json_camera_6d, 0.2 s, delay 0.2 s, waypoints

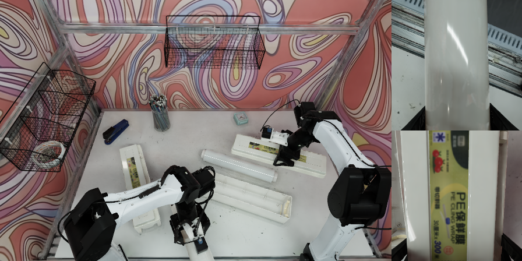R 315 90 875, -31 49 81, 34 -74 58, 88. L -9 340 730, 16 89 43, -92 29 -27, 67. Camera 880, 0 -64 -77
{"right": {"position": [0.315, 0.090, 0.875], "rotation": [-0.885, -0.461, -0.064, 0.343, -0.740, 0.578], "gripper": 0.088}, "left": {"position": [-0.009, 0.340, 0.730], "rotation": [0.363, 0.357, -0.861, -0.918, 0.293, -0.265], "gripper": 0.067}}

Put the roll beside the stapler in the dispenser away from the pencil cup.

{"right": {"position": [0.315, 0.090, 0.875], "rotation": [-0.884, -0.464, -0.057, 0.352, -0.741, 0.572], "gripper": 0.076}, "left": {"position": [-0.007, 0.338, 0.724], "rotation": [0.362, 0.342, -0.867, -0.914, 0.313, -0.259], "gripper": 0.056}}
